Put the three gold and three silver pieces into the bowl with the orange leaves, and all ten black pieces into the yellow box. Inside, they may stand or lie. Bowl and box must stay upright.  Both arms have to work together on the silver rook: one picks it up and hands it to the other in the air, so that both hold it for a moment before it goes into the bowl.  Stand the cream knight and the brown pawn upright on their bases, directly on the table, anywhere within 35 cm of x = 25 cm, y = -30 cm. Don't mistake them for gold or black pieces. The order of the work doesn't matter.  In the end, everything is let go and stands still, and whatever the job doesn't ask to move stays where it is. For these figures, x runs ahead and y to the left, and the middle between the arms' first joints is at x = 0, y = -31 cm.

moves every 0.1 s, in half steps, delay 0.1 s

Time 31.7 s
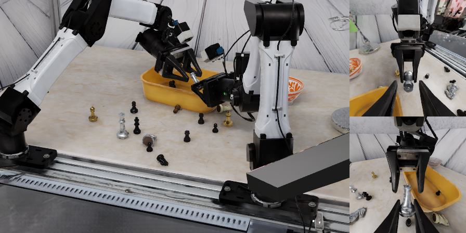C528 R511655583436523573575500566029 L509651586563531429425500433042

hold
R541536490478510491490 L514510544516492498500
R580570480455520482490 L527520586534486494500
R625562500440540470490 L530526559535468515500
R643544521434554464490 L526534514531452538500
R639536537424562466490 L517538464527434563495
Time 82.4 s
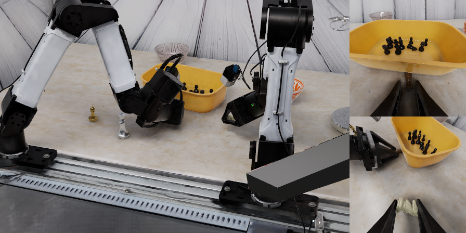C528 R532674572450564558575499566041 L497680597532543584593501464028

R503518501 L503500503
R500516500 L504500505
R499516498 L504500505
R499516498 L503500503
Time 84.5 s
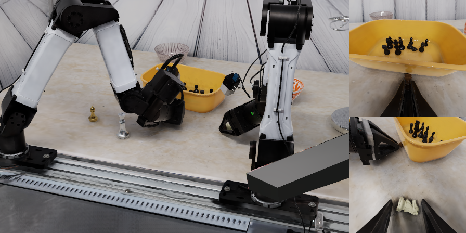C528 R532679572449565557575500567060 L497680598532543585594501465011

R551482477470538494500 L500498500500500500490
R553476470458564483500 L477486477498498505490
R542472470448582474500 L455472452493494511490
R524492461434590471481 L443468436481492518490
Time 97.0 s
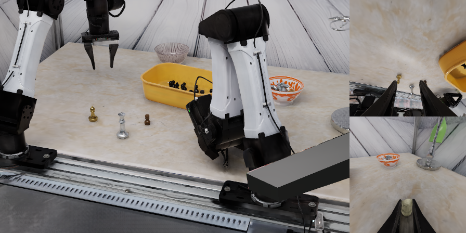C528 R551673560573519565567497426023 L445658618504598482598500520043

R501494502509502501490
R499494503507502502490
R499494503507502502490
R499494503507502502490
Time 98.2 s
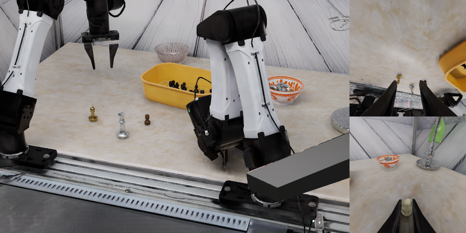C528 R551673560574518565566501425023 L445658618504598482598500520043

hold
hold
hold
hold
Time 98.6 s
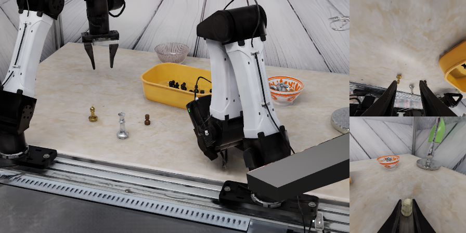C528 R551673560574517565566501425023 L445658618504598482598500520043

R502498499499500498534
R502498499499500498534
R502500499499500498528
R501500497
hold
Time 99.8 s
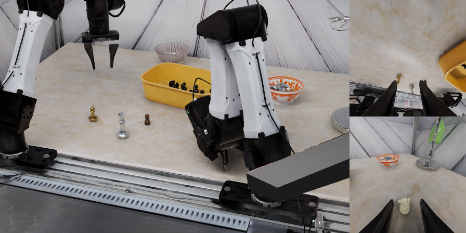C528 R548672559572520567568498427055 L445658618504598482598500520043

R342460468437454531490
R316462466419438542494
R301458465406428551500
R323472457393430545500
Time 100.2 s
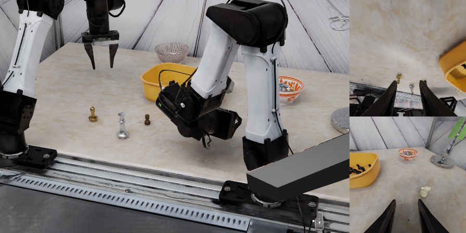C528 R527665561553538575582498443046 L445658618504598482598500520043

R365506449384432527500
R391530439380432509500
R393522439383430506500
R379496446388432506500
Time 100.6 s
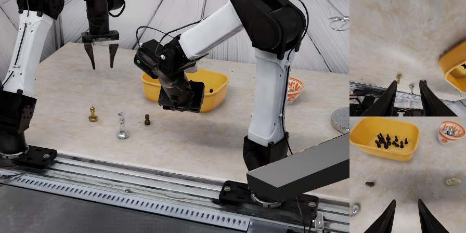C528 R501660559518581556597494478046 L445658618504598482598500520043

R370478447391434505500
R347476470411440507500
R334478487426448507500
R364506494448462508500
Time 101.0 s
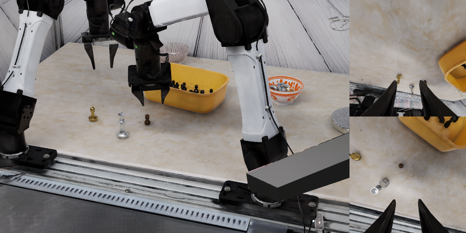C528 R479656563504596526600494505046 L445658618504598482598500520043

R392526488464474507500
R461544467472486499500
R493544469482494496500
R505536473487498498500
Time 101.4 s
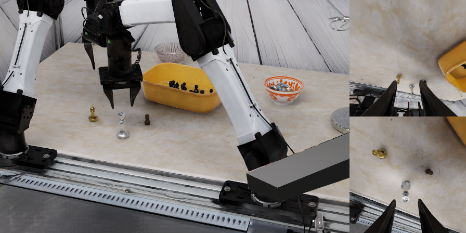C528 R463662565500599512598497518046 L445658618504598482598500520043

R505534477489498500500
R497526486492498503500
R492522490494498506500
R486510497496500508500
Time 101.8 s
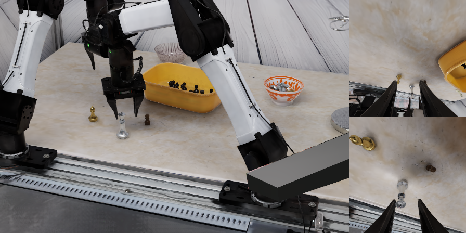C528 R465667563503599509598495519046 L445658618504598482598500520043

R481500500497500510500
R480494499497500510500
R484494497496500508500
R485494495496500508500
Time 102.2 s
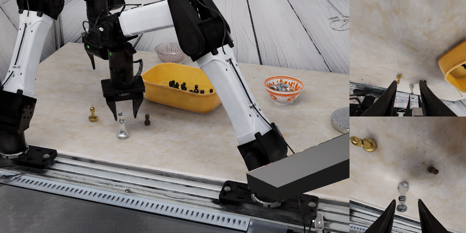C528 R465668564502599510598496519046 L445658618504598482598500520043

R485494495496500506500
R487494494494500506500
R489494493494500506500
R490496495496500506500
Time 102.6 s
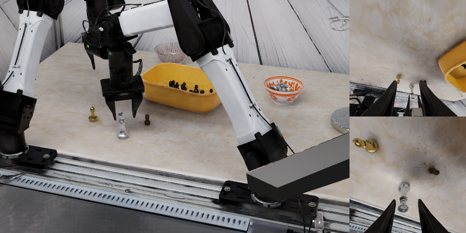C528 R464668564500599510598498519046 L445658618504598482598500520043

R492498496
R495498498
hold
hold
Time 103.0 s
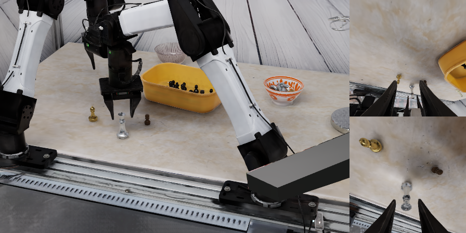C528 R463667564498600509598500519046 L445658618504598482598500520043

hold
hold
R503500501499500498460
R502500499499500498460
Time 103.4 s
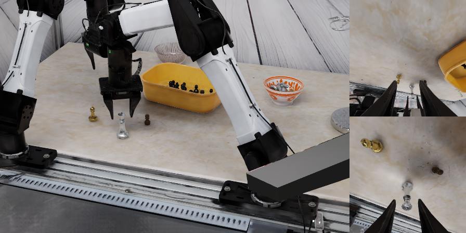C528 R462667564498600509598500519036 L445658618504598482598500520043

R502500499499500498475
R504500499499500498484
R504500499499500498484
R504500499499500498484
R515466514506506500490
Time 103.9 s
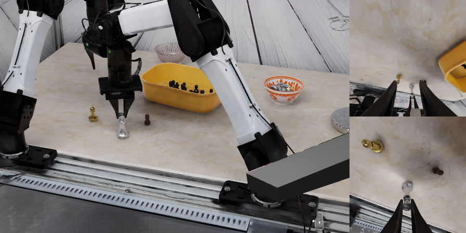C528 R462667564498600509598500519018 L445658618504598482598500520043

R526430531515512501490
R565402562530528506490
R600380589545544512490
R644378599557560509490
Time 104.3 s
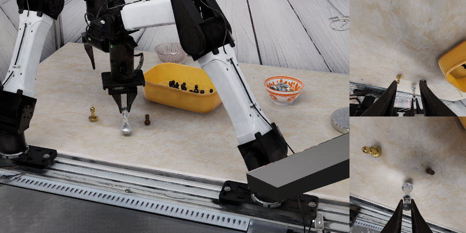C528 R467662567499599513599499514018 L445658618504598482598500520043

R664388602563570505490
R666406595569576496490
R666418595571580491490
R668436595573584484490
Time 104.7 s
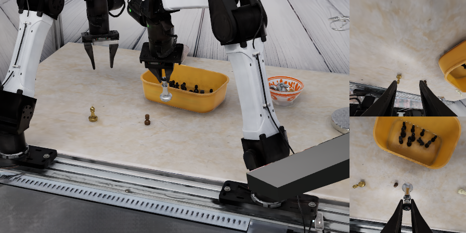C528 R493648580509593536598498480018 L445658618504598482598500520043

R672444595575588477490
R674448595575588471490
R674446593574588465490
R674464588568584459490
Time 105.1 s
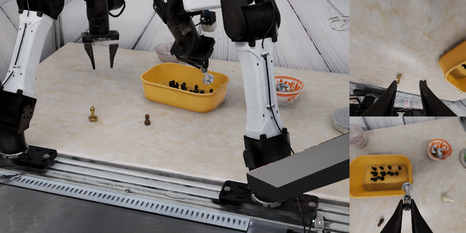C528 R518644593538577551582498442018 L445658618504598482598500520043

R676488581557582452490
R670496581549576453490
R663488582547568453490
R643486572543556459490
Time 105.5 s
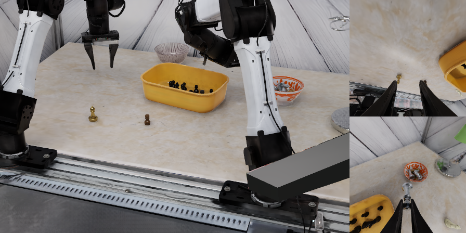C528 R545648605572556542553496415018 L445658618504598482598500520043

R624492562536546464490
R591510546526534472490
R564524536519524476490
R539532520513514483490
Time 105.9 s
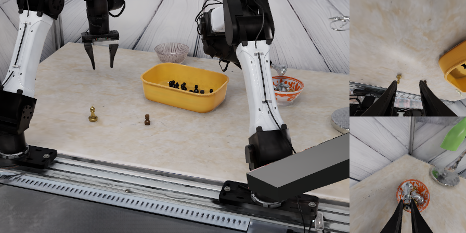C528 R565654615587539528532498405018 L445658618504598482598500520043

R524532508510508488490
R512518504512504491490
R508512499510504492490
R508514497505504492490
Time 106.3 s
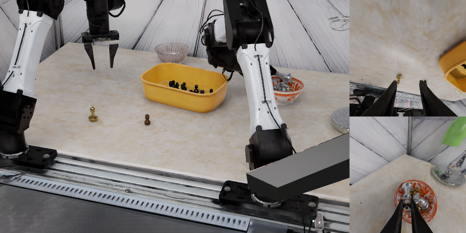C528 R567659616588538528530500405018 L445658618504598482598500520043

R507516495503504490490
R508512493503504490490
R506506494503504490490
R506498494504504492490
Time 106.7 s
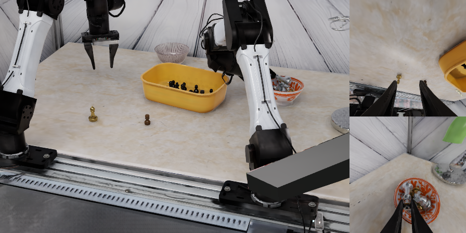C528 R567662617589537528530500405018 L445658618504598482598500520043

R506496494504504492490
R506496494504504492490
R506496494504504492490
R506498494504502492490
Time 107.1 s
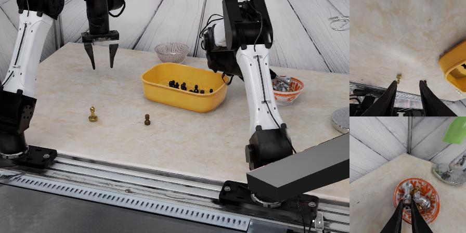C528 R567662616589536527529500404018 L445658618504598482598500520043

R505500496502502495490
hold
R501492504
R499494504
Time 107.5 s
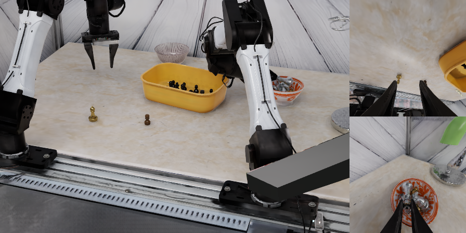C528 R568662615590534527528499404018 L445658618504598482598500520043

R499496503
R499496503
R499496503
R499496503
R499496503
R499496503
R501496502
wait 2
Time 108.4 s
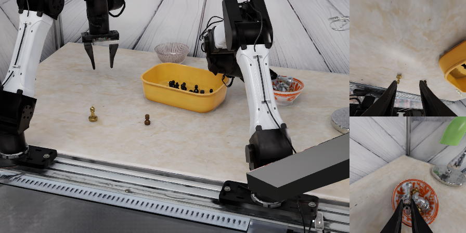C528 R568662616590533527528500404018 L445658618504598482598500520043

hold
R498500501501500502514
R498500501501500502512
R500500500500500500510
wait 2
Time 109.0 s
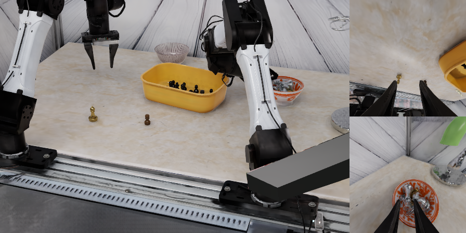C528 R568662616590533527528501404029 L445658618504598482598500520043

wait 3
R472474499498490507500
R445446501498482513500
R387440492497460520512
R335438485497440527512
R302462469488420532507
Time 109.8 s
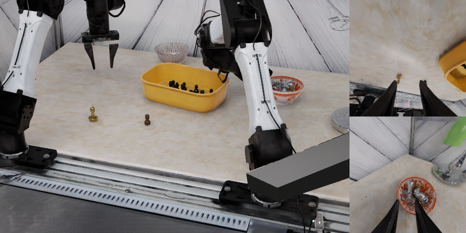C528 R559658615586538534537500407037 L445658618504598482598500520043

R292486466481408535500
R302506457469400532500
R307512455464394530500
R309508454459390528500
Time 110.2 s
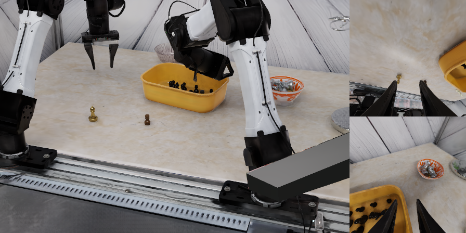C528 R526656605553558562577497437040 L445658618504598482598500520043

R308500452458388524500
R312512444451388518500
R318530431444386510500
R320528424442388504500
